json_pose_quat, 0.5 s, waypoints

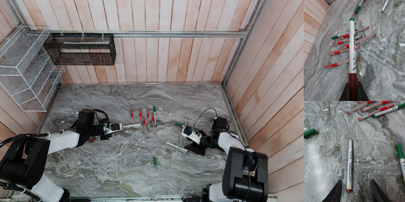R 267 -252 61, 31 62 -72, 91 -42 3, 45. L 349 103 86, 41 -75 -52, -86 -12 -50, 12. Camera -129 -61 878, 64 -1 -77, -2 -100 0
{"right": {"position": [0.267, -0.252, 0.061], "rotation": [0.190, -0.779, -0.505, -0.321], "gripper": 0.045}, "left": {"position": [0.349, 0.103, 0.086], "rotation": [0.105, 0.578, -0.655, 0.476], "gripper": 0.012}}

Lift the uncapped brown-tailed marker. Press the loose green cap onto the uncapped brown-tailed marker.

{"right": {"position": [0.259, -0.248, 0.056], "rotation": [0.210, -0.781, -0.498, -0.314], "gripper": 0.046}, "left": {"position": [0.348, 0.166, 0.063], "rotation": [0.145, 0.688, -0.568, 0.428], "gripper": 0.000}}
